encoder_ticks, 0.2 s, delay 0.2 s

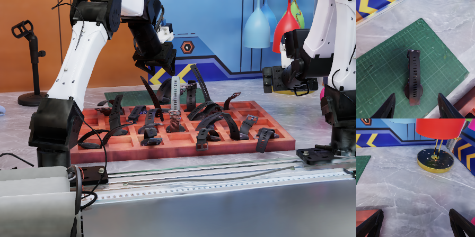R joints 4 89 19 46 11 3, 374 -317 82, 91 -15 -40, -14 -99 4, 96. L joints -29 138 122 -38 10 6, 520 -8 95, 43 -41 -81, -62 -78 6, 62. Camera -1071 299 471, 93 -21 -30, -22 -98 0
2088,3060,2266,2570,2173,2079,96,1717,3623,3438,1614,2157,2112,62

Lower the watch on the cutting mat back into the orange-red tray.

2088,3060,2266,2570,2173,2079,96,1716,3651,3409,1654,2157,2112,46
